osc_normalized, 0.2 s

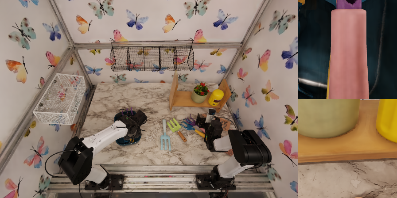R 371 -322 96, 95 -13 -28, -13 -99 3, 93. L 241 159 101, 27 8 -96, 26 -97 -1, 24. Camera -108 55 894, 62 0 -79, 0 -100 -1

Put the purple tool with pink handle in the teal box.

[0.000, 0.000, 0.000, 0.000, 0.000, 0.000, -1.00, 0.006, -0.004, -0.067, 0.004, -0.001, 0.003, 1.00]
